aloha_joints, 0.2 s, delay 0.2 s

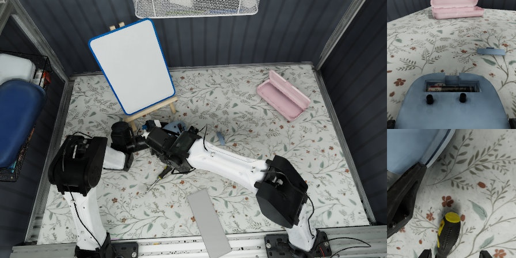R joints 55 122 100 -53 8 85, 284 72 74, 24 14 -96, -48 -84 -24, 37. L joints -8 127 47 57 60 20, 404 101 37, 34 -92 -18, -94 -35 1, 88. Camera 19 10 836, 45 0 -89, -5 -100 -2
[-0.139, 2.221, 0.825, 0.994, 1.051, 0.353, 0.99, 0.957, 2.132, 1.745, -0.921, 0.134, 1.484, 0.42]

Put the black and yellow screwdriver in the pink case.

[-0.133, 2.220, 0.818, 0.983, 1.055, 0.363, 0.88, 1.014, 2.182, 1.821, -0.956, 0.072, 1.711, 0.42]
